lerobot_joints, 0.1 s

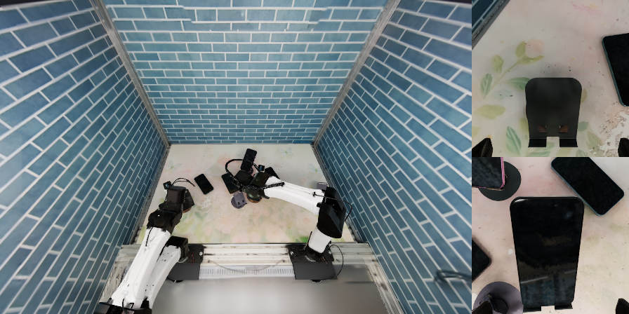R joints 56 101 82 -61 33 70, 280 -64 150, 53 -20 -83, -32 -95 3, 91. L joints -9 38 34 -49 -21 -29, 208 335 150, 62 28 -74, 45 -89 3, 93. Camera -115 51 871, 64 -1 -77, -1 -100 0
{"right_j1.pos": 55.6, "right_j2.pos": 101.0, "right_j3.pos": 81.9, "right_j4.pos": -61.4, "right_j5.pos": 33.4, "right_j6.pos": 70.0, "right_grip.pos": 97, "left_j1.pos": -8.9, "left_j2.pos": 37.6, "left_j3.pos": 33.8, "left_j4.pos": -48.8, "left_j5.pos": -21.5, "left_j6.pos": -28.9, "left_grip.pos": 100}

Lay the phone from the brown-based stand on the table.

{"right_j1.pos": 52.7, "right_j2.pos": 99.3, "right_j3.pos": 79.1, "right_j4.pos": -52.4, "right_j5.pos": 30.9, "right_j6.pos": 63.1, "right_grip.pos": 98, "left_j1.pos": -8.9, "left_j2.pos": 37.6, "left_j3.pos": 33.8, "left_j4.pos": -48.8, "left_j5.pos": -21.5, "left_j6.pos": -28.9, "left_grip.pos": 100}
